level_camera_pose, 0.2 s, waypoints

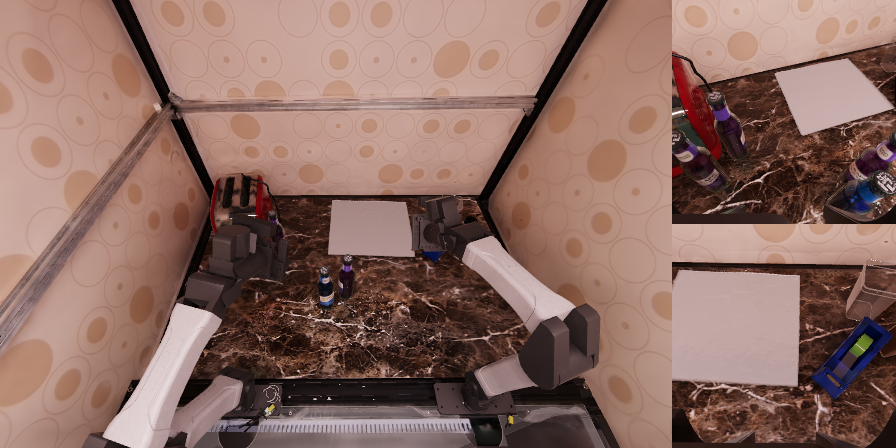R 263 694 499, 0 72 69, 100 -1 1, 53. L -157 623 396, 31 54 79, 94 -3 -35, 68. Camera 876, 0 77 64, 100 0 0
R566674375500572569600499501053 L461656349531554579594497465068

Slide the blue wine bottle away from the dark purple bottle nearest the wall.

R558681378503575566600498497052 L470659342543554572587498450062
